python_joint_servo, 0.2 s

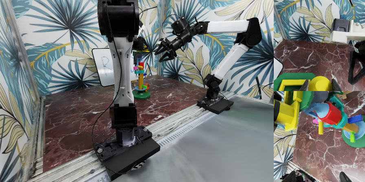R joints 45 61 60 -36 -6 53, 224 -55 276, 47 65 -60, 12 -72 -69, 58. L joints -29 85 71 -8 51 16, 301 -15 330, 12 -97 -23, -99 -12 2, 28. Camera -301 462 349, 77 -53 -36, -57 -82 0
right.servo_j([0.794, 1.056, 1.049, -0.621, -0.105, 0.921])
right.gripper.move(0.058)
left.servo_j([-0.507, 1.478, 1.246, -0.132, 0.899, 0.275])
left.gripper.move(0.028)

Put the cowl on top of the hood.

right.gripper.move(0.057)
left.servo_j([-0.502, 1.485, 1.253, -0.135, 0.892, 0.290])
left.gripper.move(0.000)
